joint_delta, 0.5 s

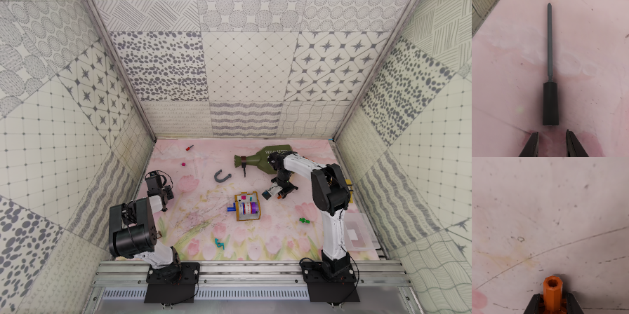R joints 23 124 91 -69 3 -99, 333 -173 19, -17 -11 -98, 83 51 -20, 22. L joints 17 90 34 7 -6 -4, 341 426 31, 60 28 -75, 41 -91 -1, 24. Camera -128 62 882, 63 0 -77, 0 -100 0

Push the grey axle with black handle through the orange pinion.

R500500500500500500478 L503558513557500504499
